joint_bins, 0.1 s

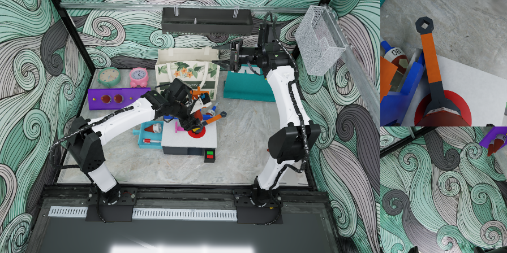R joints 8 101 112 -40 -61 90, 408 -103 422, 30 92 -24, -48 -7 -87, 46. L joints -46 95 81 -38 16 19, 274 -42 208, 21 -61 -76, -94 -33 0, 70. Camera -194 -12 931, 51 0 -86, 1 -100 1

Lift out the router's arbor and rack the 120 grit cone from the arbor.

128 128 128 128 128 128 122 128 128 128 128 128 128 176
